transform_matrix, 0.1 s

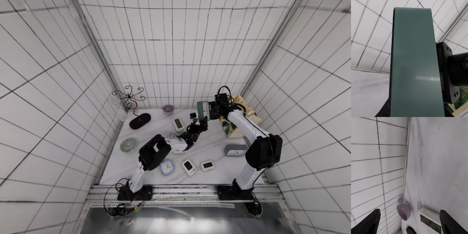R 502 -218 224, 69 4 -72, -71 -9 -69, 82. L 423 -142 234, 86 -50 9, -46 -69 55, 42. Camera -54 60 800, 65 0 -76, 0 -100 0
right matrix: 0.091 -0.714 0.694 0.502 -0.995 -0.093 0.035 -0.218 0.040 -0.694 -0.719 0.224; gripper: 0.082
left matrix: 0.213 -0.464 0.860 0.423 0.521 -0.690 -0.502 -0.142 0.827 0.555 0.095 0.234; gripper: 0.042

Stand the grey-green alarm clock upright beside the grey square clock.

right matrix: 0.098 -0.721 0.686 0.499 -0.994 -0.103 0.034 -0.218 0.046 -0.686 -0.727 0.223; gripper: 0.041
left matrix: 0.206 -0.448 0.870 0.427 0.516 -0.706 -0.486 -0.138 0.832 0.549 0.086 0.229; gripper: 0.000
